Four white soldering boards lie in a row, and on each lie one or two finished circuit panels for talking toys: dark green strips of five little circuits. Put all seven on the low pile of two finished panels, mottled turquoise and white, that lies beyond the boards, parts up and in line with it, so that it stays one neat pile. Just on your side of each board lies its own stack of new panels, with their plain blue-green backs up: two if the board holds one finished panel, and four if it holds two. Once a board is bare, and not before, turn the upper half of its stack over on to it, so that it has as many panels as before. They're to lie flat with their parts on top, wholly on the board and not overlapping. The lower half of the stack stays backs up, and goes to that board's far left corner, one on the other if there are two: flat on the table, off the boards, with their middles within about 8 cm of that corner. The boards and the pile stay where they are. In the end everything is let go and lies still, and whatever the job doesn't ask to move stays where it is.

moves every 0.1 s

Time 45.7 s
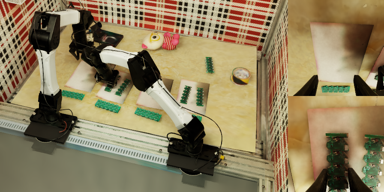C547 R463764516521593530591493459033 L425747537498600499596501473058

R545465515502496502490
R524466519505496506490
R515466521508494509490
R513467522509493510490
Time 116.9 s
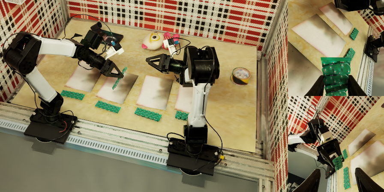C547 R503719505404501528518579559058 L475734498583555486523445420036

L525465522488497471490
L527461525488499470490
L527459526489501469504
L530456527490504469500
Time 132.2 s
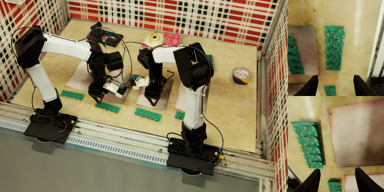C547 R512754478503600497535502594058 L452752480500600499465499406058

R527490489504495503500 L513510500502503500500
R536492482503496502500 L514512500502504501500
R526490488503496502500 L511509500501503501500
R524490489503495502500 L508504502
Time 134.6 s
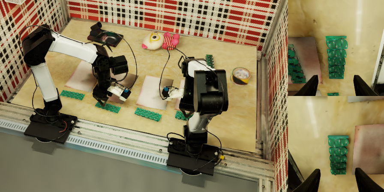C547 R546754462500600499530500595058 L456755480499600501462500407058

R499496496
R500496496
R500497496
R499498496
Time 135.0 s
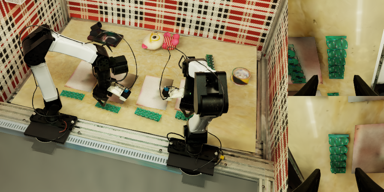C547 R546753462500600501529499596058 L456755480499600501462500407058

R499499497
R499500498
hold
hold
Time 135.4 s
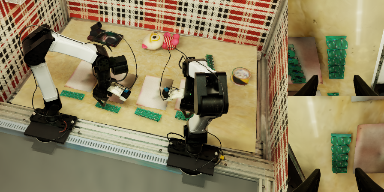C547 R546753461500600500529500596058 L456755480499600501462500407058

hold
hold
R495508505500502500500 L500509499500501500500
R492514508500503500500 L500517498500502500500
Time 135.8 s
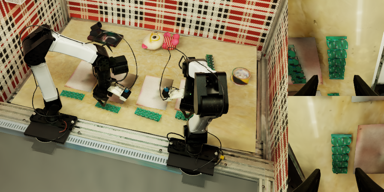C547 R546754461500600499529501596058 L457756480499600501462501407058

R491519511500504500500 L499523498500503500500
R492519511502504500500 L496524497
R494516511503504500500 L497520498
R496513510503503500500 L499516499
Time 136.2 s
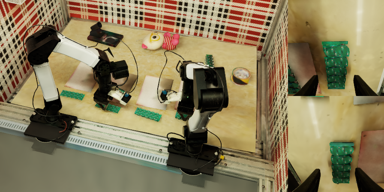C547 R544759461500600498532502595058 L457762480499600501461500408058

R497511510503502500500 L499514499
R497509508 L497512499
R497509507 L496512498
R497509506 L495512498
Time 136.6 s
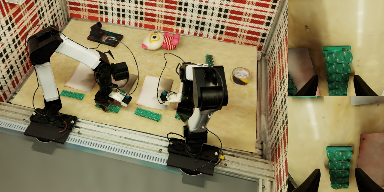C547 R544761462500600499533501595058 L458764480500600501461501408058

R497509506 L494513498
R497507505 L494511498
R497504506 L494508498
R498503505501501500495 L495505498
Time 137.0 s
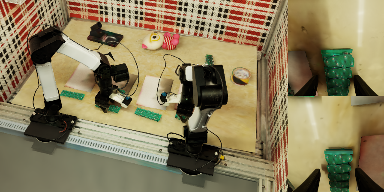C547 R544763462500600499533501595057 L458766480501600501461501408058

R498503504501501500495 L494505498
R498502504501501500495 L493505498
R498502504 L493505498
R498502503500500500495 L494504498
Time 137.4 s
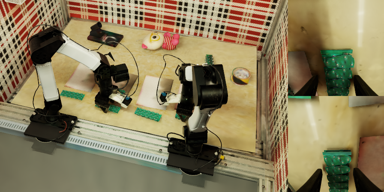C547 R543763463500600500533500594050 L458766480501600501460501408058

R499501502 L494504498
L494504498
R500499502 L494504498
L494504498
L494504498
L494504498
L494504498
L494504498
L494504498
L494504498
L494504498
L494504498
L494504498
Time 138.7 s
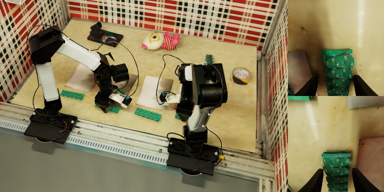C547 R543764463500600500533501594048 L458766480501600501460501408058

L494504498
L494504498
L494504498
R500501500500501500494 L496502499500501502492
R500501499500501500494 L498501499500501502492
R500501500500501500493 L499501500500500502489
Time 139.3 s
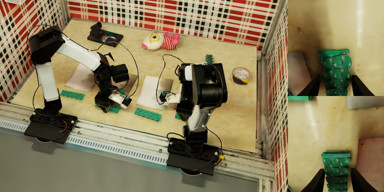C547 R543764464500600500533501594041 L458766479501600500459501409050

R500501500500500500495 L499500502500500502493
R500501500500500500493 L499500502500500502491
R500501500500501500495 L499500502500500501494
R500501500501500500492 L500500501500500501493
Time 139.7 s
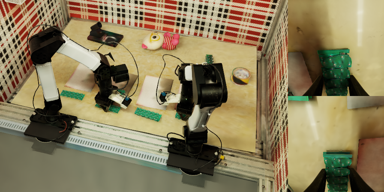C547 R543764464500600499533501594036 L457766479500600501459501409039

R500500500501500500492 L500500501500499501495
R500501500500500500492 L500500501500499501492
L500500501500499501493
L500500501500499501493
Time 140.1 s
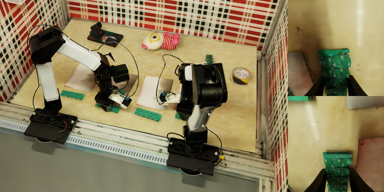C547 R543764464500600499534501594036 L457766479500600501459500409037

L500500501500499501493
L500488506
L501476512
L502472525
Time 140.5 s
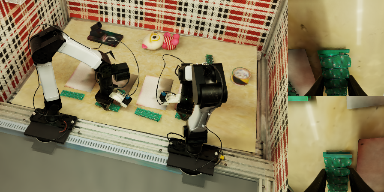C547 R543764464500600500534501594036 L458764481498600500460499408037

L504472536501500499504
L503476541
L500485528500502500490
L500489528
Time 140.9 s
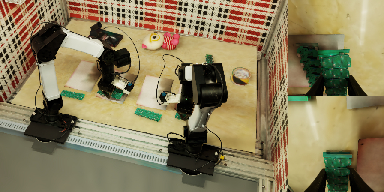C547 R543764464500600500534501594036 L459759493499600501463501407037

L501489531499503500504
L504488541
L505488531
L504490529500503499500
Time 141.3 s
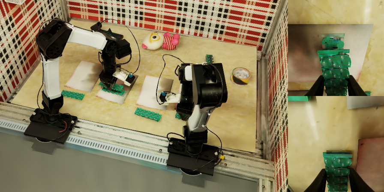C547 R543764464500600499534501594036 L460757505498600501463500407037

L503490531500503499500
L505490540
L502491532
L502491531
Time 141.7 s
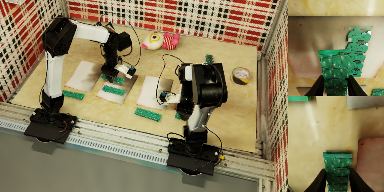C547 R543764464500600500534501594036 L461757516498600501463500407037

L503492532
L505492541500502499500
L502492532
L501492530
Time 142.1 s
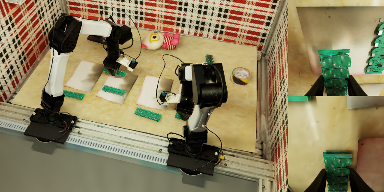C547 R543764464500600500534501594036 L463757528499600501463501407037

L501492530499501500500
L504493539
L501494530
L500495528
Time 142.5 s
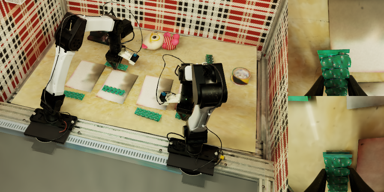C547 R543764464500600500534501594036 L464757540499600501464501407037

L500495529
L503495538
L500496529
L498500522
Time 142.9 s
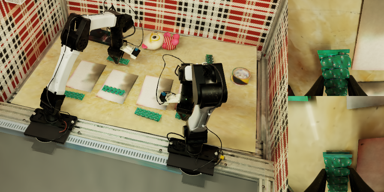C547 R543764464500600500534501594036 L466758551499600502464501407037

L498503516
L500504517498501500500
L499503514
L497503507
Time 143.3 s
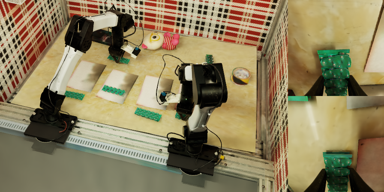C547 R543764464500600500534501594036 L466761556498600501464500407037

L498503502
L499503500
L500504500
L500507500
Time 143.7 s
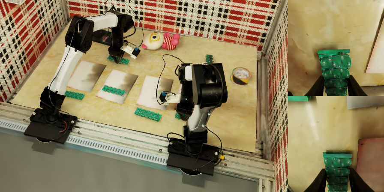C547 R543764464500600500534501594036 L465762557497600500463499407037

L500508500500500498490
L500507501500500498504
L501506501
L502504503
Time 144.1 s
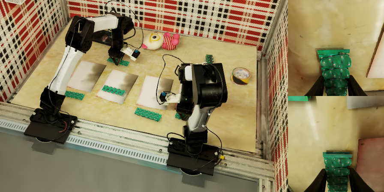C547 R543764464500600500534501594036 L465765556497600500463499407037

L501503502
L501502501
hold
hold
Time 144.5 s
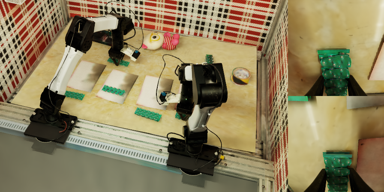C547 R543764464500600500534501594036 L465766556497600500463499407037

hold
hold
hold
hold
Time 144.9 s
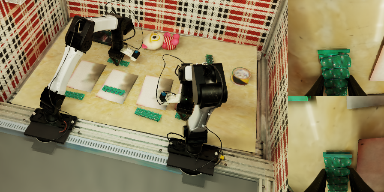C547 R543764464500600500534501594036 L465766556498600500463499407037

hold
hold
L501498501501500500490
L500498501501500500504
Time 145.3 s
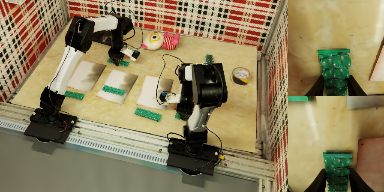C547 R543764464500600500534501594036 L465766556499600500464499407037

R499491500501502500490 L500498501501500500524
R499482500502504501490 L500498501501501500524
R497476502506511503490 L500498500500500500515
R496470505510516506490
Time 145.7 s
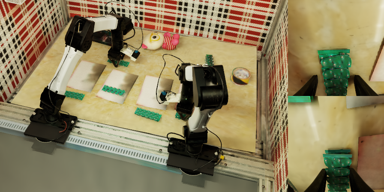C547 R543761463499600502538499593036 L465766556499600500463499407059

R493468510512521508490 L500498500
R491470512512523510490 L500497500
R489472514511524512490 L500487500
R488472517512525513490 L500478500
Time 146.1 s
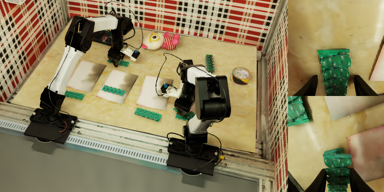C547 R540756465492599513555494583036 L465766556499600500463499407060

R487471520512525515490 L500474500501494497500
R486471522513526515490 L500475500502489493500
R485471523513525517490 L499475497503482489500
R485471526514525517490 L501472498504478486500
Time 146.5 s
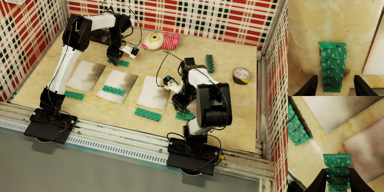C547 R537751468484596523574496567036 L464762555502600499472500404060

R484471527514524519490 L506469501505476483500
R483473527513523520490 L510469503506475481500
R482474527512523521490 L510472501504474480500
R482475527511522522490 L510474499503474479500
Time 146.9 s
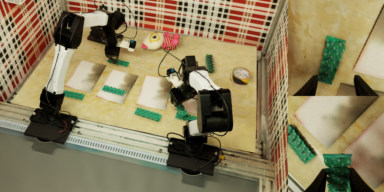C547 R533747473476591535587505549036 L463756553516599504496504400060

R481473528511521522490 L512474499502474478500
R480472529512520523490 L513474499502475478500
R479471530512519524490 L514473498501476477500
R480470530512519525490 L514473498500476477500
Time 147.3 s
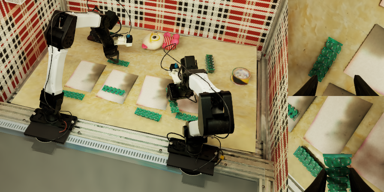C547 R528745477468585543593518533036 L464753549528596507517502402060

R480469532512518526490 L514473498499477476500
R479467532512517527490 L514472498498477475500
R479465533511515528490 L514473497497478475500
R478464533511514528490 L514472496496478475500
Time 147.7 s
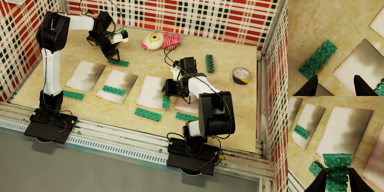C547 R523742483458574553590540516036 L465749544545588511541490409060

R478463534510513529490 L515471496496480474500
R478465533509512529490 L515471496495480474500
R478463534509511530490 L514471496494482474500
R478461534509510530490 L515471495493483473500
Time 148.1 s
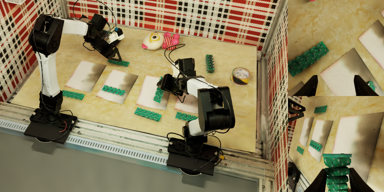C547 R517740489448562559579562503036 L466745539560579514554473421060

R477460534509509531490 L515470494492484473500
R477458534509508531490 L514470493491485473500
R477457533509506531490 L515468494490486473500
R477455534509505532490 L514468493489487473500
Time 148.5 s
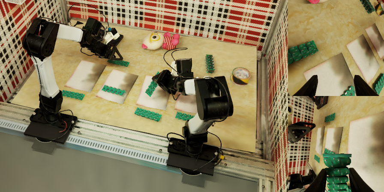C547 R511739496439550562559580494036 L469742534573567514558451435060

R477454534508503532490 L514468492488489473500
R477453533508502532490 L514468491488491473500
R476451532508501532490 L514467491487492473500
R476449532508499532490 L513467490487494473500
